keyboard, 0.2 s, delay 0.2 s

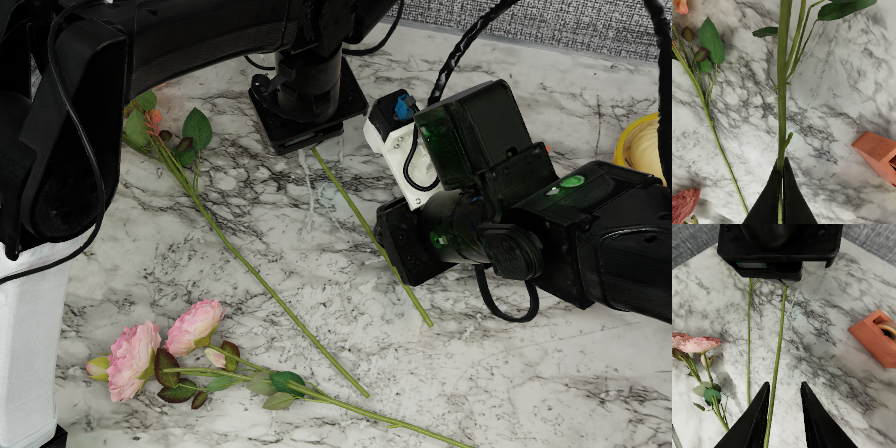R 57 571 421, -38 75 54, 84 4 54, 31. L -31 607 564, -4 96 28, 92 -8 39, 2. Camera 711, 0 80 60, 100 0 0

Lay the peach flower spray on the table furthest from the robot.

R> a3 f4 s1 k1 e1 x1 L> x2
